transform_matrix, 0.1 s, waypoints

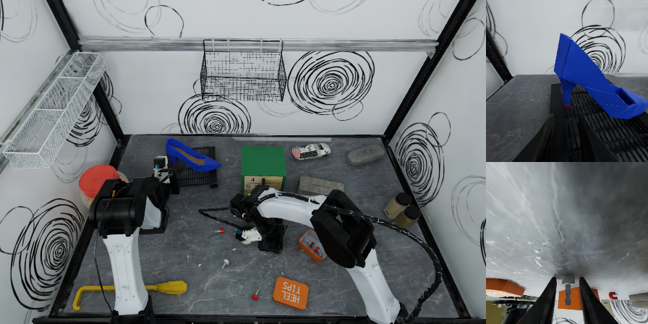R 246 -62 15, -8 -36 -93, 98 -19 -1, 33. L 510 317 70, 98 -4 -17, -4 -100 0, 35. Camera -117 58 861, 64 -1 -76, 0 -100 1
right matrix: 0.177 0.981 -0.075 0.246 0.914 -0.192 -0.356 -0.062 -0.364 -0.006 -0.931 0.015; gripper: 0.033
left matrix: 0.167 -0.045 0.985 0.510 -0.012 -0.999 -0.043 0.317 0.986 -0.004 -0.167 0.070; gripper: 0.035

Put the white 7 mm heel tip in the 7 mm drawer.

right matrix: 0.181 0.981 -0.069 0.247 0.917 -0.194 -0.348 -0.061 -0.355 0.000 -0.935 0.017; gripper: 0.034
left matrix: 0.171 -0.045 0.984 0.510 -0.010 -0.999 -0.044 0.317 0.985 -0.002 -0.171 0.070; gripper: 0.036
